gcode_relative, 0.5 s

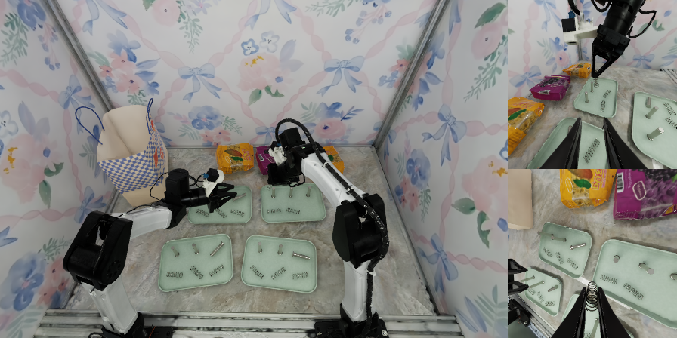R 444 -111 160, 29 42 -86, 27 -90 -35, 17. L 405 29 163, 31 -93 -22, -95 -32 -1, 30. Camera -103 -56 878, 64 1 -76, -3 -100 -3

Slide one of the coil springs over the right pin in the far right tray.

T1 G91 G1 X15.2 Y-70.5 Z-11.4 A1.1 B2.9 C-10.4 S0.0
T2 G91 G1 X-1.2 Y-1.9 Z-0.1 A0.0 B0.5 C-0.5 S31.1
